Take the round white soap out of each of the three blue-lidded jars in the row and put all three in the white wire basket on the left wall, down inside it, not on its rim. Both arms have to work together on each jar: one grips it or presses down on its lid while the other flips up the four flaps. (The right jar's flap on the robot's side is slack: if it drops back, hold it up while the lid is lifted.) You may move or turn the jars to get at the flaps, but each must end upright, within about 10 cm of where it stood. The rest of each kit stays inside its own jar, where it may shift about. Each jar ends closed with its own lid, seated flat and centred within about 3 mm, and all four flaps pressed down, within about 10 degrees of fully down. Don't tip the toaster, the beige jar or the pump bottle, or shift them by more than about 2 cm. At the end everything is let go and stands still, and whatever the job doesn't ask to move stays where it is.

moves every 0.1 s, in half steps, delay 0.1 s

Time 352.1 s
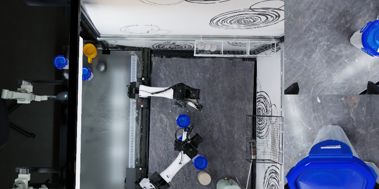C589 R565971176499600499600501494089 L569948248529593478441500419094

R500500500500500502482
R500502500500500502482
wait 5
R500502502500500502514
R500502502500500500506
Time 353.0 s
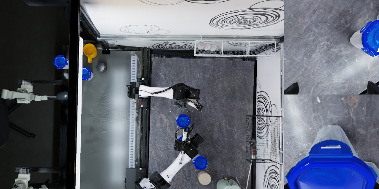C589 R566971176498600499600502494089 L569948248529593478441500419094

R500502502500500500505
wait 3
R500498502
hold
R500492500
R500488500502500498500
R500484500504500496500
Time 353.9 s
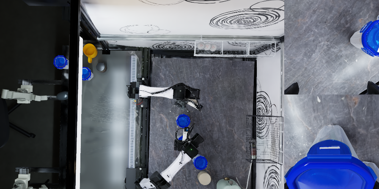C589 R566971177498600499600502494093 L569948248529593478441500419094

R498480500504500496500
R498472500506500494500
R498466498508500492500
R498458498510500490500
R496448498512500488500
R496444496512500488500
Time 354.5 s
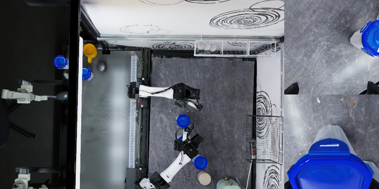C589 R566969177500600501600500494093 L569948248529593478441500419094

R496446496512500488500
R496448490512500490500
R496448484514502490500
R495448466516508494500
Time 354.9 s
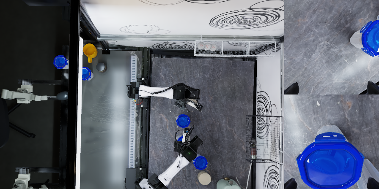C589 R566964176504600505600497494093 L569948248529593478441500419094

R495450450516512498500
R496452434520516499500
R494452426522518499500
R491462446518512500500
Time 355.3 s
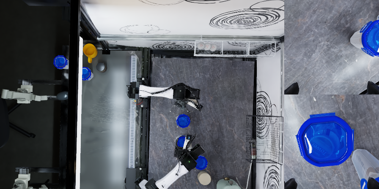C589 R566958165504599511599498483093 L569948248529593478441500419094

R491460448520512495500
R489464444522512495500
R486466436522514497500
R490458430524516493500
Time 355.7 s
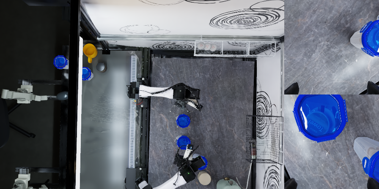C589 R565954155505598518596500473093 L569948248529593478441500419094

R490460440524514491500
R487468448520510493500
R489474464518506494500
R489480474514504494500
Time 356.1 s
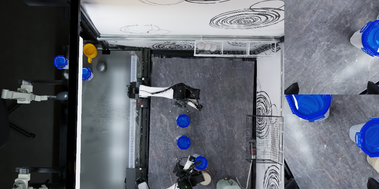C589 R564949145509596525593501463093 L569948248529593478441500419094

R487484478512504494500
R489484480512502494500
R492484482512502494500
R492484484510502494500
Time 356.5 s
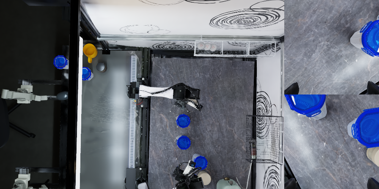C589 R564947141511595529591502459093 L569948248529593478441500419094

R490488488510500494500
R490488494508498494500
R490488492508498494500
R492488492508500494500
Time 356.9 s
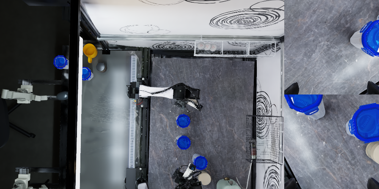C589 R563946138513594531590502457093 L569948248529593478441500419094

R492490490506500494500
R492490496506498494500
R492492502504498496500
R492494502504498496500
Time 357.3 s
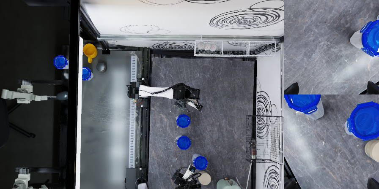C589 R563946137514593533590502456093 L569948248529593478441500419094

R492494502504498496500
R492494502504498496500
R496492502504498496500
R500494502
